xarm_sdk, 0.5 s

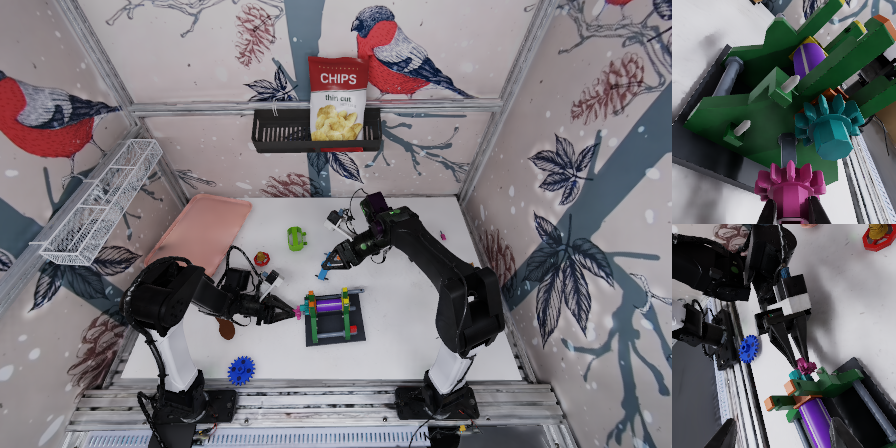R 293 -41 222, -13 83 -55, 70 -32 -64, 47. L 231 80 51, -12 -97 -20, -73 -5 68, 18. Camera -127 -58 881, 64 0 -77, -1 -100 -1
right.set_servo_cartesian([292.7, -40.8, 222.2, -130.6, -32.4, 33.6])
right.set_gripper_position(411)
left.set_servo_cartesian([230.6, 79.9, 50.8, 106.1, -44.8, -18.3])
left.set_gripper_position(160)

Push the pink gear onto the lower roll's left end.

right.set_gripper_position(417)
left.set_servo_cartesian([229.4, 73.8, 49.0, 104.8, -41.1, -16.9])
left.set_gripper_position(0)
